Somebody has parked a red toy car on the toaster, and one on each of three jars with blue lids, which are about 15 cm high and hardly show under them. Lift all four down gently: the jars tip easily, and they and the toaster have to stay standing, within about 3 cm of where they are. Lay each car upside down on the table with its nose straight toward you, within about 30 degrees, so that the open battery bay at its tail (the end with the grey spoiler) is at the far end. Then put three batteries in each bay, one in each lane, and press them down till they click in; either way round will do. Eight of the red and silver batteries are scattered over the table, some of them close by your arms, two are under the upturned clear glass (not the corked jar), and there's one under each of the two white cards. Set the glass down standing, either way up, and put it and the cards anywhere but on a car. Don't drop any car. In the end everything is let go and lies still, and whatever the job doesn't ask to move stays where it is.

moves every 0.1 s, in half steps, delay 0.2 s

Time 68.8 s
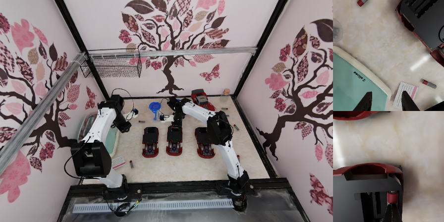C549 R509700384482598507509495599000 L432672363499599517573512433040

R566438483522516518507
R595424475530524524500
R621416471537530529510
R625412482542532532507
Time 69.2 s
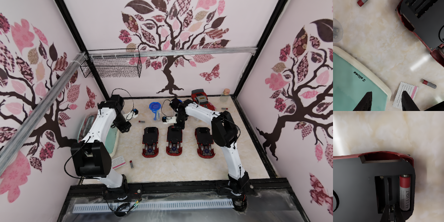C549 R515698378482598507512495599007 L432672363499599517573512433040

R626426486541534530510
R628440486537536527507
R633452491534542523511
R638458496531546522507
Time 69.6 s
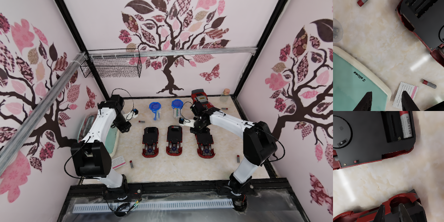C549 R539690368475594524530484594019 L432672363499599517573512433040

R643466509529548518509
R647472516524550517506
R648480528517550513507
R649486532512548510500
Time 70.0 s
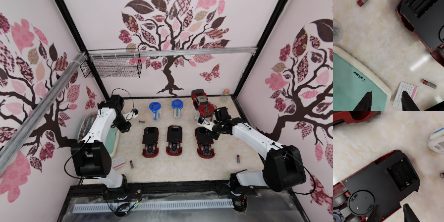C549 R563687365477588541556478580031 L432672363499599517573512433040

R645492541505544505500
R645500545501542504500
R638514559491538504500
R637518570489536505500
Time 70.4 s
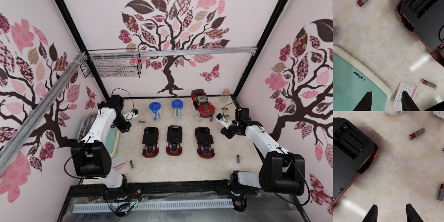C549 R589688367487587547579481558036 L432672363499599517573512433040

R626530578481530506500
R617542572475526508500
R597542566475520508500
R580540556477516507500
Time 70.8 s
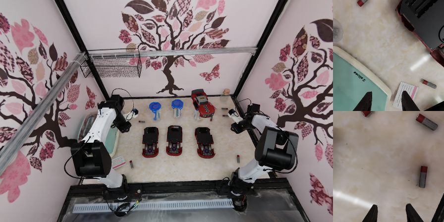C549 R610695378493592538590490542036 L432672363499599517573512433040

R558524540482512504500
R545514529488510503500
R529500510494506499500
R521492501
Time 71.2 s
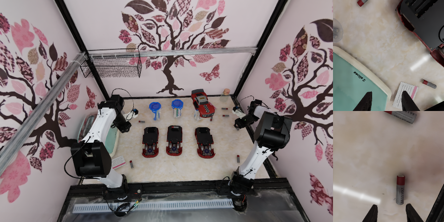C549 R621704388491596528593499536036 L432672363499599517573512433040

R518490498
R518490500
R519490502
R517492502
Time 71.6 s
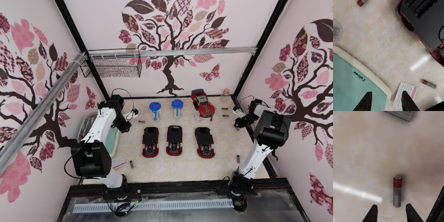C549 R622704388490596526594500535036 L432672363499599517573512433040

R509496502
hold
hold
hold
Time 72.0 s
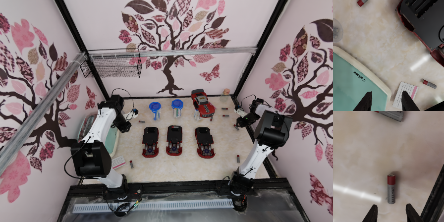C549 R624703389492596527594499533036 L432672363499599517573512433040

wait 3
R502516508502502500500
R501532514504502499500
R501546514
R498552511
R495550503500502502500
R494544499
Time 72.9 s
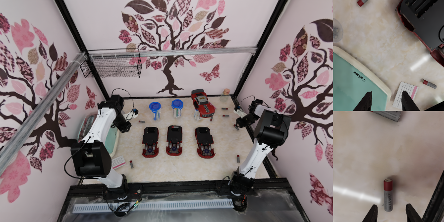C549 R625707390492596527594498533036 L432672363499599517573512433040

R494530499
R493518497
R494510499
R493510497
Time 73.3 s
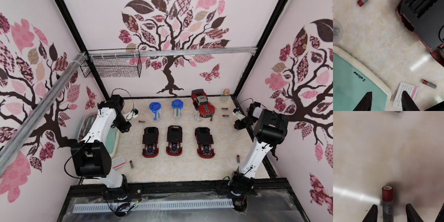C549 R625712390492596527595499532036 L432672363499599517573512433040

R493510495
R492510494
R493508495
R494504499
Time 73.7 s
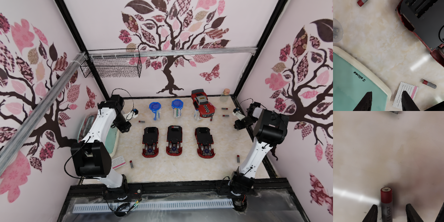C549 R625713390493596527595498532036 L432672363499599517573512433040

R496500501
R496500501
R496500501
R496498501
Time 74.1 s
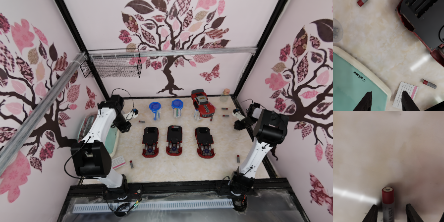C549 R625714390493596527595499531036 L432672363499599517573512433040

R496498501
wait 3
R500498500498500500464
R500498500498500500464
R500498500498500500484
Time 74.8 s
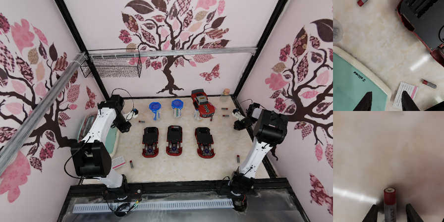C549 R624714390492596527595499532026 L432672363499599517573512433040

R500498502498500500488
R500498502498500500488
R500498502500500500488
R501476496500498498490
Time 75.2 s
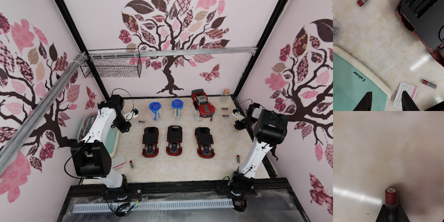C549 R624714390492596527595499532013 L432672363499599517573512433040

R499456488500496498490
R480438467503480495490
R465424453510464492490
R433414423514444491490
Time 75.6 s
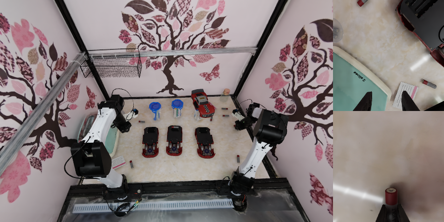C549 R623713388491597524595501532013 L432672363499599517573512433040

R410420401514432491490
R390432393514424491490
R385440397514420489490
R372450422516416488490
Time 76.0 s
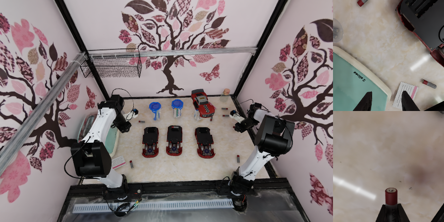C549 R614701377488596527585496553013 L432672363499599517573512433040

R363456445518416488490
R352472480516416488490
R351482505516420488490
R362492525514430491490
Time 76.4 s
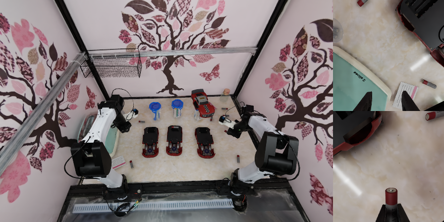C549 R593693366482594528555486582013 L432672363499599517573512433040

R376494540516438490490
R405496550517452492490
R425498550519462492490
R458508540515474495490
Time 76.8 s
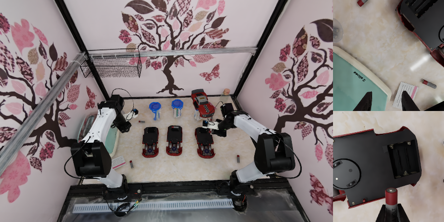C549 R568692368474594523519482596013 L432672363499599517573512433040

R474516532515482495490
R491522523511490495490
R497526513509494496490
R503520505505496497490
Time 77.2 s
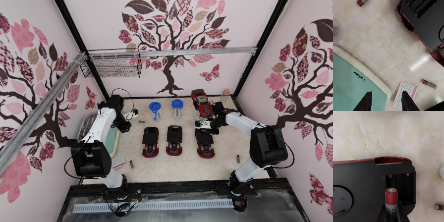C549 R560694372472593522506478597013 L432672363499599517573512433040

R507518503503496495490
R505510505503498495490
R507506505505498497490
R505504503505498497490
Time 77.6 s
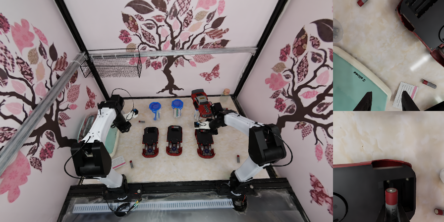C549 R559697373472593523504477597013 L432672363499599517573512433040

R505504503505498497490
R506504501
R504500501
hold
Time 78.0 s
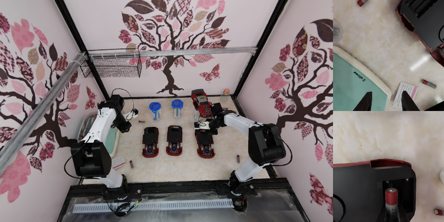C549 R559697373472593524504476597013 L432672363499599517573512433040

R502496502
hold
hold
hold
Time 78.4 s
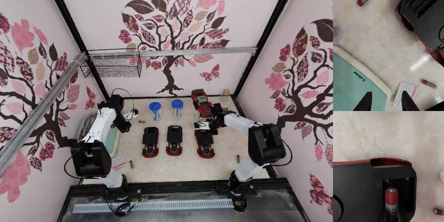C549 R560698373473593524503475597013 L432672363499599517573512433040

R500496500
R500496500
hold
hold
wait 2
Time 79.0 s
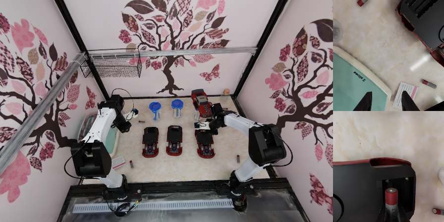C549 R559697373473593525503475597013 L432672363499599517573512433039

R498500500
R496498499
R494500499
R494502499
R494502499
R494502499
R494502501
R494502501
R496502501
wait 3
R500508500
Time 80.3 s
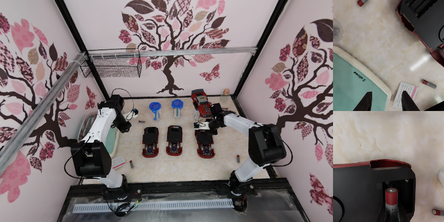C549 R559697373473593525503475597013 L432672363499599517573512433039

R500512500
R500512498
R500512498
R500510498498500498514
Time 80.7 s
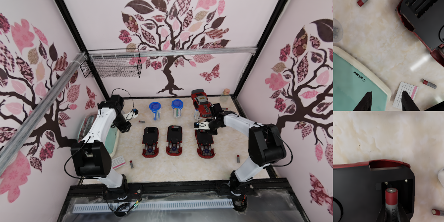C549 R559698374473593526503474597013 L432672363499599517573512433039

R500508498498500498510
R502508498498500498508
R502508498
R502508498
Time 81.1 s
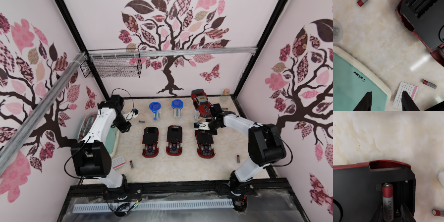C549 R559698374473593526503474596023 L432672363499599517573512433039

R502508498
R501498496
R503488493496500501500
R495480495
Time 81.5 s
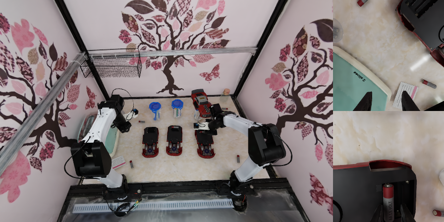C549 R559698374473593526503474597023 L432672363499599517573512433039

R487476495498498500500
R485474499
R489474505
R495478507504500501477
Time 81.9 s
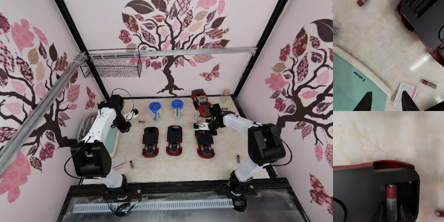C549 R558698372473594524502476597023 L432672363499599517573512433039

R498480509504500501477
R498490511506500501492
R496498511507500503500
R499510506507500503500
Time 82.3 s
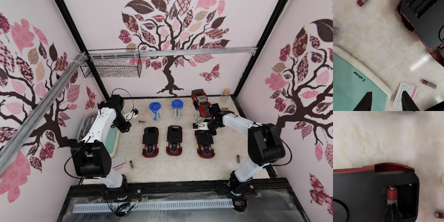C549 R557698372473594523502476597000 L432672363499599517573512433039

R502520500
R507532486
R510536479
R512536473
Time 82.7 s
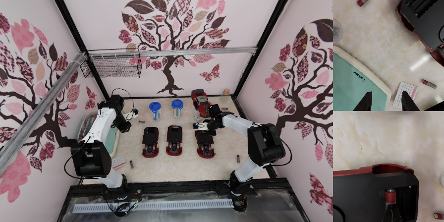C549 R557699373473593525502474597000 L432672363499599517573512433039

R514546464494500499500
R514546464487500497500
R513544464485500495500
R513544464483500496500
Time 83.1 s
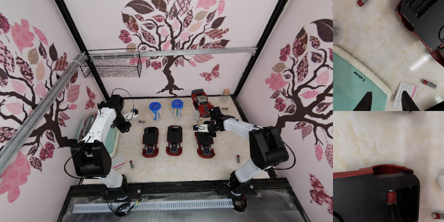C549 R557700373471590532503467595000 L432672363499599517573512433039

R513544464483500496500
R514544464481500496500
R514544464481500496500
R513544464481500496500
R513544464481500496500
R508502482491500496500
R502460502502500498500
R509446512521500493514
R518434525543500490511
R522422524573506488524
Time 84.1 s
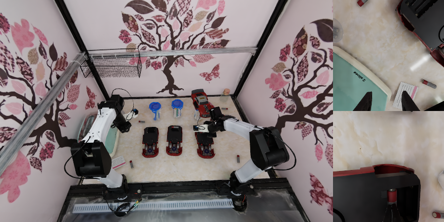C549 R558699373472591532503468595001 L432672363499599517573512433039

R521418520593512485515
R517408521606518487524
R515388531615522491515
R516374535618526496522
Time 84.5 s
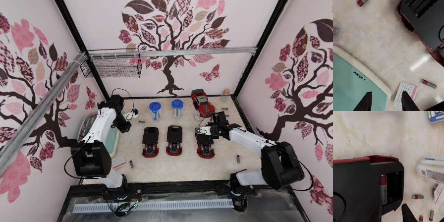C549 R560692371478579557501442581030 L432672363499599517573512433039

R517366529619526500514
R515370523609524502517
R515370519601524504510
R515378519590520507513
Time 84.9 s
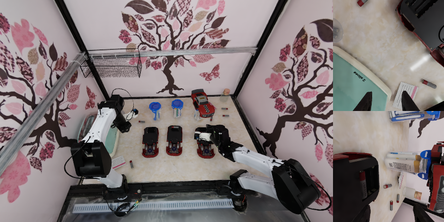C549 R561685371486545588501411546056 L432672363499599517573512433039

R514390515579518507508
R516408517565514506508
R511420520554512504505
R510434524542508505500
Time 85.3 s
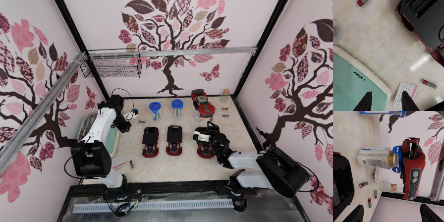C549 R561679373492516598499401516071 L432672363499599517573512433039

R510448528530508504500
R511450522524506505500
R508448517522504505500
R506454509518504506500
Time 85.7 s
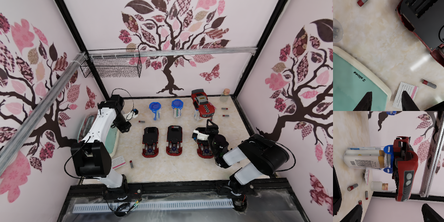C549 R561678376494506600498400506075 L432672363499599517573512433039

R506464507515502505500
R506468507513502503500
R506468507513502503500
R503472505511502504500
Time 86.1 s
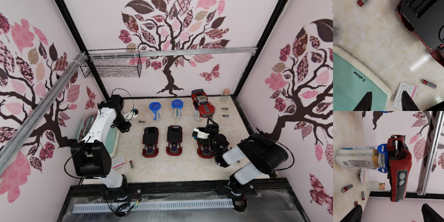C549 R561676377495502600499400502075 L432672363499599517573512433039

R501478504507502503500
R500488502
R502496500
hold
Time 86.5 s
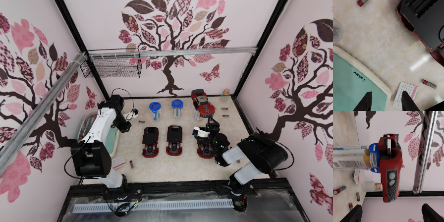C549 R562672378496498600500400498075 L432672363499599517573512433039

hold
hold
hold
R502506500
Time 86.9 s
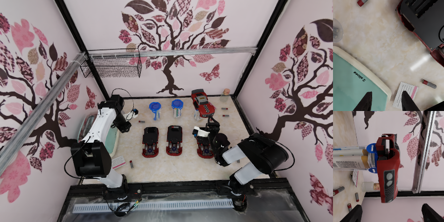C549 R562671378496497600501400497075 L432672363499599517573512433039

R502506500
R500506500
R500504500
R500504500
